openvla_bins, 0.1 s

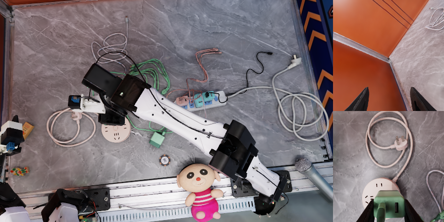R -191 12 664, -51 29 81, -4 -95 32, 39. L -420 15 541, -5 -92 40, 56 30 77, 59. Camera 768, 0 -18 -98

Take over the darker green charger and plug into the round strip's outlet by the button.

128 132 129 129 128 126 0 128 128 128 128 128 128 163
